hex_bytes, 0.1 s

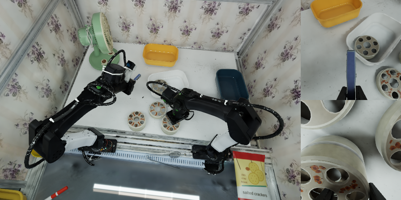R 140 836 340, 0 100 -1, 87 0 49, 43. L -89 685 490, 45 63 64, 82 0 -58, 10. Camera 894, 0 87 49, 100 0 0

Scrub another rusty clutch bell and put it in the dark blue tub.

8058047B37E9811800FFF800800800800800800FFF
